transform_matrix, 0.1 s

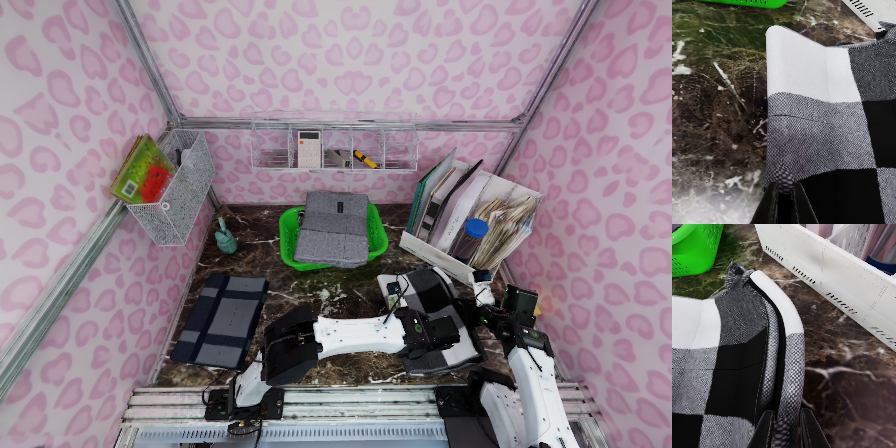R 232 -303 115, 71 25 -66, 18 -97 -17, 17. L 191 -110 112, 65 -4 -76, 14 -98 17, 9. Camera -122 60 882, 65 0 -76, -1 -100 -1
right matrix: 0.684 0.178 0.707 0.232 -0.002 -0.969 0.246 -0.303 0.729 -0.169 -0.663 0.115; gripper: 0.017
left matrix: 0.747 0.135 0.651 0.191 0.212 -0.976 -0.041 -0.110 0.630 0.168 -0.758 0.112; gripper: 0.009

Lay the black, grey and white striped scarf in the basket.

right matrix: 0.688 0.179 0.703 0.231 -0.003 -0.968 0.250 -0.300 0.725 -0.175 -0.666 0.115; gripper: 0.000
left matrix: 0.743 0.142 0.654 0.192 0.216 -0.976 -0.034 -0.108 0.633 0.166 -0.756 0.112; gripper: 0.001
